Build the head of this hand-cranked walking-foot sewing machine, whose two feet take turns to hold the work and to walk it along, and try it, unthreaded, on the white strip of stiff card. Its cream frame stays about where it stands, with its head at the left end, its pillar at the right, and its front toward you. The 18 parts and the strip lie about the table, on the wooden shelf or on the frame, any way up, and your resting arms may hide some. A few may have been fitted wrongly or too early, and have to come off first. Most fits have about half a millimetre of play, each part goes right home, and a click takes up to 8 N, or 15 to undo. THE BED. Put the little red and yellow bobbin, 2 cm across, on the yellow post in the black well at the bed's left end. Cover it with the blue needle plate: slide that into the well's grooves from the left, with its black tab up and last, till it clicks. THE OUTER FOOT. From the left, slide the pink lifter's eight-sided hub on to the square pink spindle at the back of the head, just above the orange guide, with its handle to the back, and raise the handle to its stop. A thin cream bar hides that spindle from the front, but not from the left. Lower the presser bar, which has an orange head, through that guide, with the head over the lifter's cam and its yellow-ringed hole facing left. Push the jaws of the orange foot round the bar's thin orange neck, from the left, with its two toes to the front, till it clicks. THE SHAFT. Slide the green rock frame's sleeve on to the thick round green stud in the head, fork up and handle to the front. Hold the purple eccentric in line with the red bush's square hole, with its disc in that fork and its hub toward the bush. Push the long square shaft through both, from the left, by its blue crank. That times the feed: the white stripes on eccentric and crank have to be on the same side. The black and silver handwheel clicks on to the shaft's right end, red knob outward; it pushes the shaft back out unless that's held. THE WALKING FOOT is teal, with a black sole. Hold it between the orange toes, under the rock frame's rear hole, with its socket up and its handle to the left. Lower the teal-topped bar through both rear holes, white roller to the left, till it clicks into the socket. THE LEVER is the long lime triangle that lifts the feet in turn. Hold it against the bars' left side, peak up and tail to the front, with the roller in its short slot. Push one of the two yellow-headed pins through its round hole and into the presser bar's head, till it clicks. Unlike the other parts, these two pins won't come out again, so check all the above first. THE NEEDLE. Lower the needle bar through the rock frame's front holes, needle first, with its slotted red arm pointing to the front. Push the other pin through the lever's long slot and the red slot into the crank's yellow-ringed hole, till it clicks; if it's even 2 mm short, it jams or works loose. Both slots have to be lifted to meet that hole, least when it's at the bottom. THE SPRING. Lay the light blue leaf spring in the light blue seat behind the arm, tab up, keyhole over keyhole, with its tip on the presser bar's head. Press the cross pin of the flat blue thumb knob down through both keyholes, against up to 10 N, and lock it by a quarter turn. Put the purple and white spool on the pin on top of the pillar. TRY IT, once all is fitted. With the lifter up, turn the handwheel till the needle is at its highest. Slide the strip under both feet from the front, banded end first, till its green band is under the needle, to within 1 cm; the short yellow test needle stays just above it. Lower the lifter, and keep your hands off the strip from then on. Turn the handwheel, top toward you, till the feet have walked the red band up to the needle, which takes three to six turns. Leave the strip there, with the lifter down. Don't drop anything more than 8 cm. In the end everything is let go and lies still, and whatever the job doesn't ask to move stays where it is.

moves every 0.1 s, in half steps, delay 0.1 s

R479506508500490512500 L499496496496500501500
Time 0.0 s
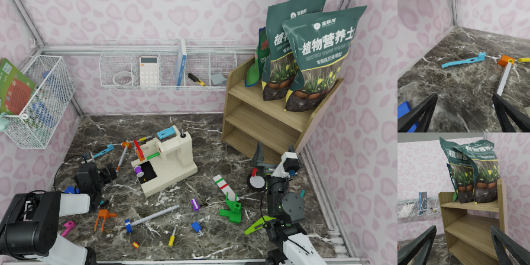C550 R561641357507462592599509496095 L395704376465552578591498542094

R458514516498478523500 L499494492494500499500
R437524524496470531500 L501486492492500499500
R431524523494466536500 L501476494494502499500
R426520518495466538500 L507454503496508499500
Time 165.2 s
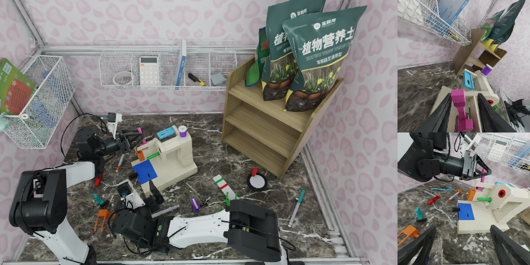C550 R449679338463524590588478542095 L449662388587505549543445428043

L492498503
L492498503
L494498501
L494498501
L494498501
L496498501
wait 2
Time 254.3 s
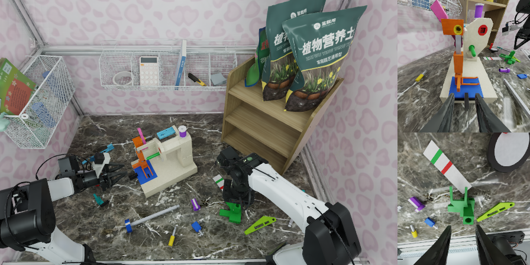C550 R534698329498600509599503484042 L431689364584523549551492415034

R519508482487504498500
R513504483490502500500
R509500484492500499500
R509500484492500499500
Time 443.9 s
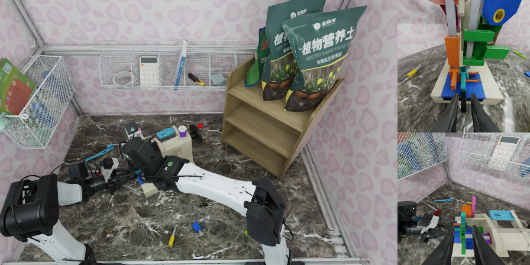C550 R449657366452540578585496553031 L435698364583526550554491416020

R489502518 L513496518496500499500
R489494516 L512492520502498500500
R487488519 L512490522506498501500
R490488514 L508490521508498501500
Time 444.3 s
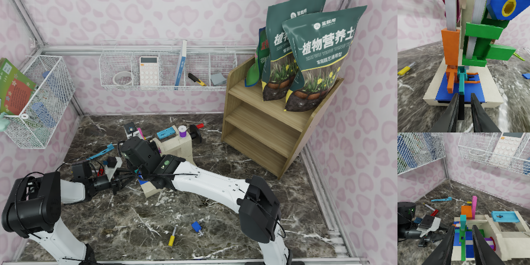C550 R448660369454541579585495552031 L438699365583527548553486416020

R490492512 L507492517508500501500
R488492512 L510494512506500499500
R486492515 L514496510504502499500
R486490515 L514496508
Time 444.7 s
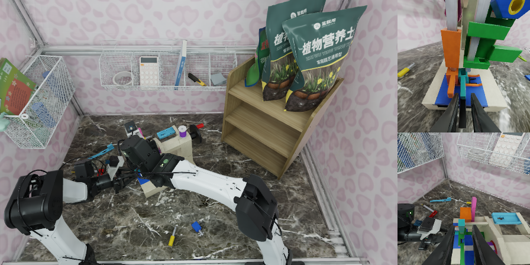C550 R447662371455541579586495552031 L439700366583527548553486416020

R490488510 L507494507
R491484506 L503494508
R490482502505498503500 L501494506
R490482502505498503500 L501494506
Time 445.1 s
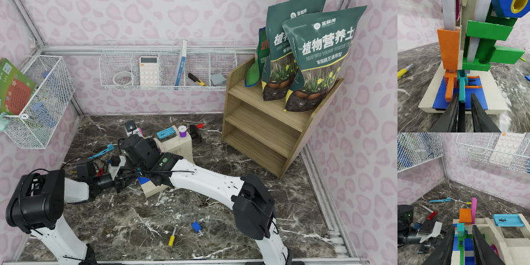C550 R447662372455541579586496552031 L440700366584527548552486416020

R492484501 L501494506
R496492499 L501494506
L503496504
L500496502
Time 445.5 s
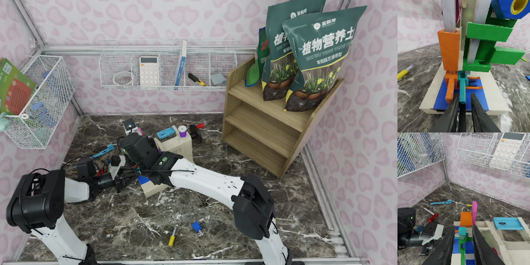C550 R446660373454539580585496552031 L441700367584526548552487416020

hold
hold
hold
R500500500498500500470
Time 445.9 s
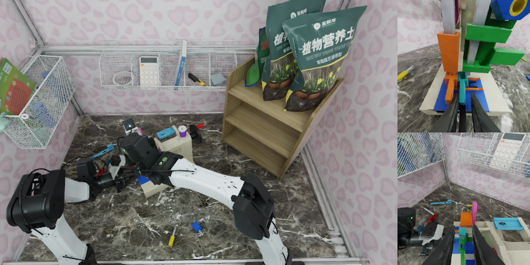C550 R446660373454539580585496552031 L441699367584526548552488416020

R500500500498500500470
R500500500498500500489
R502502500500500500491
R502502500500500500491
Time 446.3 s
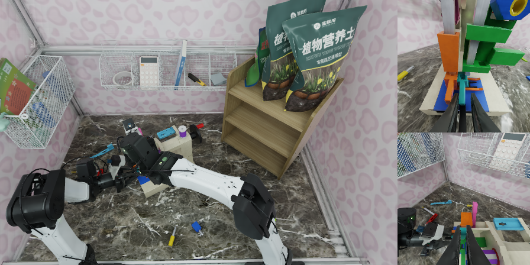C550 R445660373453539579585496552010 L441699367584526548552488416020

R502502500500500500491
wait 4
R500498498
R502494498
R502492498 L500500500498500500480
R500492500 L500500500498500500480
R500492500 L503500495498502498493
R502492500 L503500495498502498493
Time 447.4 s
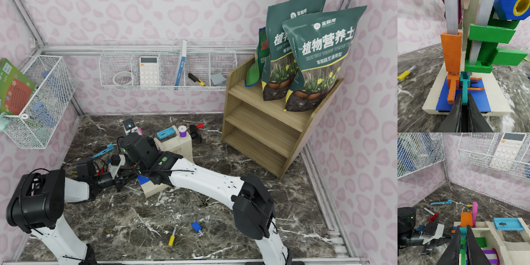C550 R445660373453539579585496552010 L440699367583526549553488416008

R502492500 L503500495498502498493
R502492500 L503500495
R502492500 L503500495
R502492500 L503500495
R500492500 L503500495
R500492502 L503500495
R502496502 L504500497
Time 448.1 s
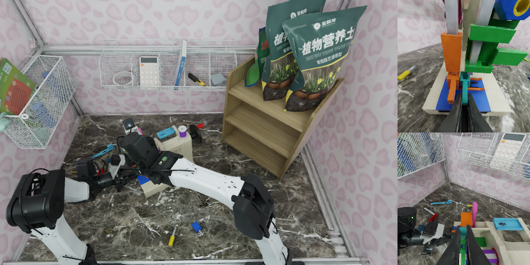C550 R445659373453539579585496552010 L440699367583526549553488416008

R500498500 L504500497
R500500500 L502500498
L502500498
L504500497
L502500498
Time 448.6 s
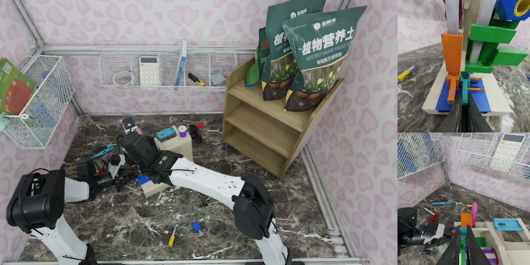C550 R445659373453539579585496552010 L440699367583526549553488416008

hold
L501508492498498513493
L498514488495494527493
L502500489504494532493
L505488495510496533493
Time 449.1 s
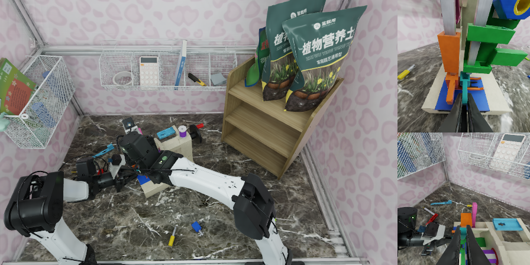C550 R445659373453539579585496552010 L441699366582531548553489416008

L493496507513494526493
L484502515512492520493
L481504520511492514493
L482500522510492512493
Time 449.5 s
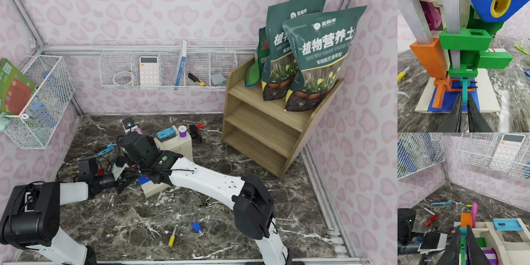C550 R445659373453539579585496552010 L444698363581537547552493415008

L484496523512492512493
L482494526514492512493
L484492525514492510493
L488492523511494506493
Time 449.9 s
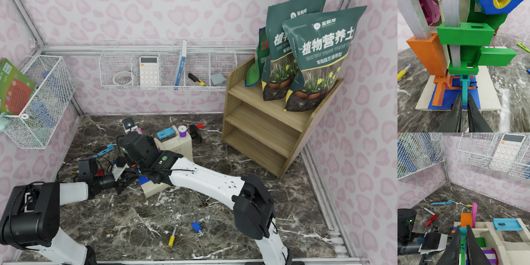C550 R445659373453539579585496552010 L443699363579539547553495415008

L491492518509496504493
L494492513507496503493
L499494506
L500496500
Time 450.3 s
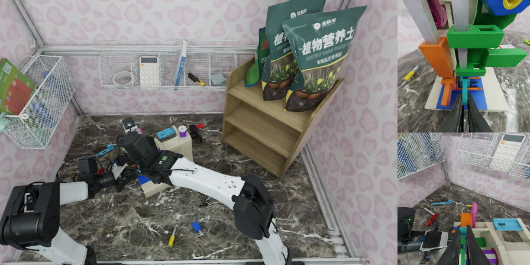C550 R445659373453539579585496552010 L442698366576539551555501417008

hold
L501500496
L503500495
L503502495
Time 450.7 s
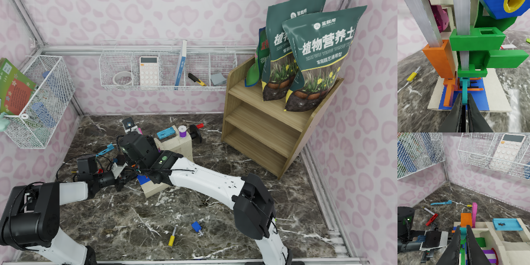C550 R445659373453539579585496552010 L442698366576539552556502417008

L503502495
L501502496
L501502496
L503502495
L503502495
L501502496
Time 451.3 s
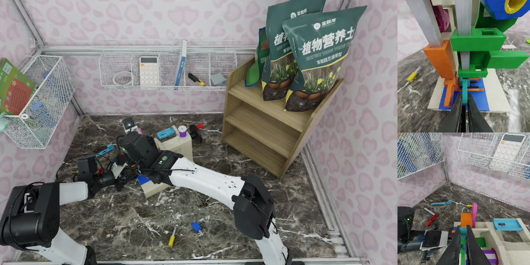C550 R445659373453539579585496552010 L442698366576539552556502417008

L501502496
L501502496
L501502496
L501502496
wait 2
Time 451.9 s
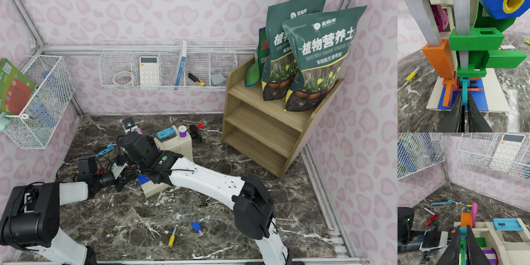C550 R445659373453539579585496552010 L442698366576539552556501417008

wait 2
L496504501
L494506499
L494506499
L494506501
L494506501
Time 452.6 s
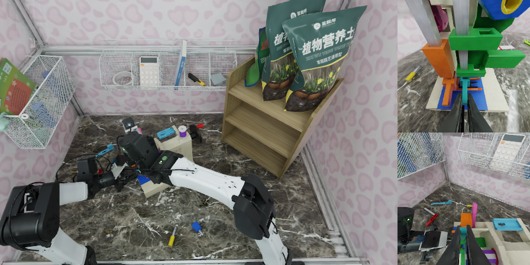C550 R445659373453539579585496552010 L442698366577538551555501417008

L496506501
L496506501
L498506500
L498506500
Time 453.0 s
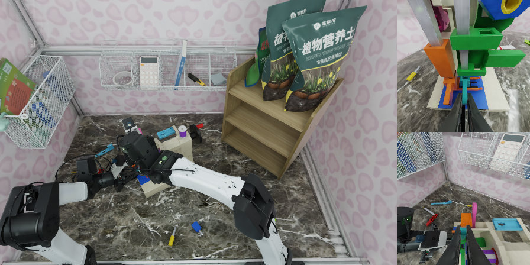C550 R445659373453539579585496552010 L442698366577538552555501417008

L500506500
L500506500
hold
hold
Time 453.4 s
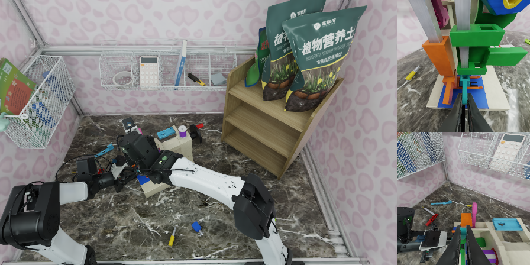C550 R445659373453539579585496552010 L441698366577539551555501417008

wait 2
R500504500 L502500502
R498506502500500502491 L506500501
R498512502 L506498501
R498518500 L506498501
R498524500 L504498501
R498526500
